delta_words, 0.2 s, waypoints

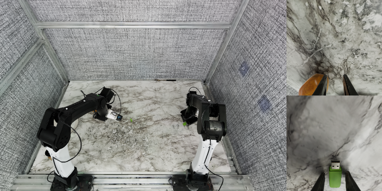R 287 879 492, 0 100 -2, 48 -1 -88, 33. L -241 821 505, -8 97 23, -31 20 -93, 24. Camera 893, 0 77 64, 100 0 0

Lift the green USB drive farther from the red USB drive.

R left 1 down 2 near 1 tipaway 0 open 1 L right 30 up 1 near 3 tipnear 5 cw 10 open 1
